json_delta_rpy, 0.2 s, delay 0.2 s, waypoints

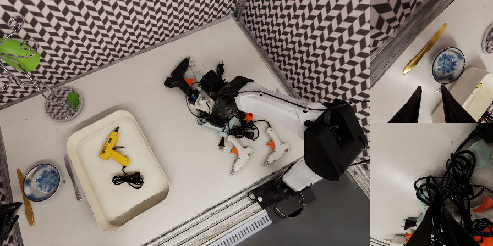R 320 -205 39, 7 7 -100, 61 -80 -1, 20. L 311 481 106, 35 -11 -93, 67 -67 33, 35. Camera 146 5 750, 28 -14 -95, -45 -90 0

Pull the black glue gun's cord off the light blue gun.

{"right": {"position": {"x": 3.3, "y": 12.9, "z": 22.1}, "rotation": {"roll": -0.7, "pitch": -0.3, "yaw": -7.5}, "grip": 0.00}, "left": {"position": {"x": 0.4, "y": 0.2, "z": 0.2}, "rotation": {"roll": -0.1, "pitch": 0.3, "yaw": -0.3}}}
